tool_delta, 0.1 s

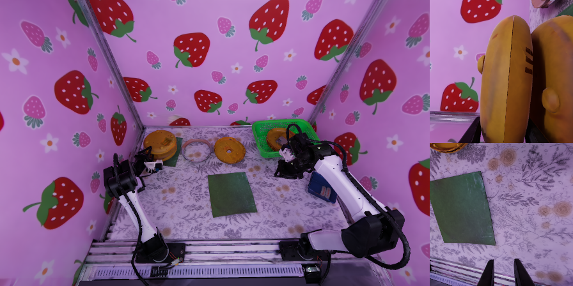R 285 687 388, -29 94 19, 96 29 0, 20. L -362 787 600, 36 -3 93, 1 100 2, 44. Camera 874, 0 77 64, 100 0 0

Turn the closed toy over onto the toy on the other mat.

R500500500500500500499 L503498501501501500498
